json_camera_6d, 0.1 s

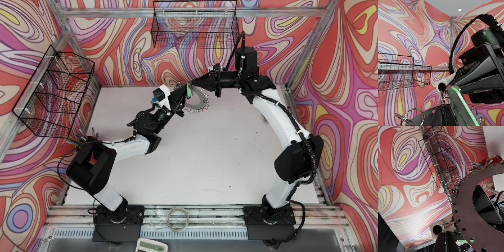R 21 -154 743, -98 2 21, 14 81 56, 2. L -12 -135 764, 65 -75 -9, 65 62 -44, 2. Camera 937, -2 -56 -83
{"right": {"position": [0.021, -0.154, 0.743], "rotation": [0.160, -0.579, 0.799, 0.138, 0.815, 0.563], "gripper": 0.002}, "left": {"position": [-0.012, -0.135, 0.764], "rotation": [-0.386, -0.226, -0.895, 0.655, 0.616, -0.438], "gripper": 0.002}}

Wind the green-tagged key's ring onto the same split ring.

{"right": {"position": [0.027, -0.151, 0.734], "rotation": [0.234, -0.478, 0.847, 0.148, 0.878, 0.455], "gripper": 0.000}, "left": {"position": [-0.009, -0.129, 0.757], "rotation": [-0.341, -0.173, -0.924, 0.702, 0.607, -0.373], "gripper": 0.000}}
